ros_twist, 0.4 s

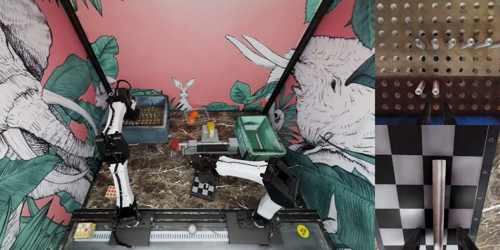R 179 -70 53, 13 -5 -99, -27 -96 1, 43. L 517 374 170, 37 1 -93, 2 -100 -1, 17. Camera -120 43 879, 64 0 -77, 0 -100 0

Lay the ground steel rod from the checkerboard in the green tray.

right_twist: {linear: {x: -0.002, y: 0.001, z: 0.001}, angular: {x: -0.01, y: -0.01, z: 0.01}}
right_gripper: {position: 0.000}
left_twist: {linear: {x: 0.000, y: 0.000, z: 0.000}, angular: {x: 0.00, y: 0.00, z: 0.00}}
left_gripper: {position: 0.018}
